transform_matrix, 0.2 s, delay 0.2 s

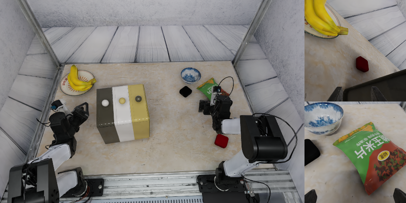R 391 -327 66, 86 -9 -50, -8 -100 5, 96. L 332 312 130, 95 -17 -26, 7 -70 71, 35. Camera -155 15 867, 57 -3 -82, -4 -100 2
right matrix: 0.502 -0.078 0.861 0.391 0.003 -0.996 -0.092 -0.327 0.865 0.049 -0.500 0.066; gripper: 0.096
left matrix: 0.298 0.072 0.952 0.332 0.698 -0.697 -0.166 0.312 0.651 0.714 -0.258 0.130; gripper: 0.035

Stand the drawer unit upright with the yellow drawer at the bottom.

left matrix: 0.338 -0.003 0.941 0.306 0.868 -0.386 -0.313 0.294 0.364 0.923 -0.128 0.160; gripper: 0.034
